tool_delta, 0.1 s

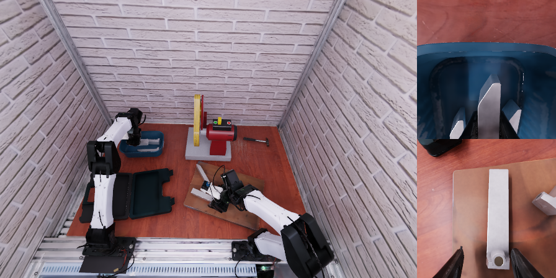R 48 826 324, -53 83 18, 37 3 93, 52. L -402 833 661, -23 96 16, -8 -18 98, 19. Camera 887, 3 76 65, 100 -3 0

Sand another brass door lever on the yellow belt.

R506501497499501499499 L501500496499500500481
